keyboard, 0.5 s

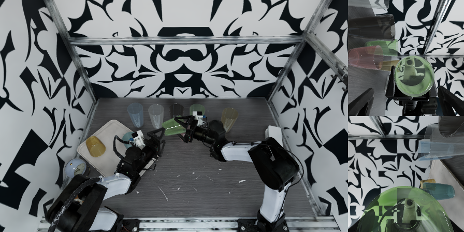R 17 695 507, -90 -1 43, 0 100 1, 82. L -47 708 453, 58 3 81, 1 -100 3, 90. Camera 894, 0 78 63, 100 0 0

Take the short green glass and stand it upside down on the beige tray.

R> r1 x27 L> d17 r1 w23
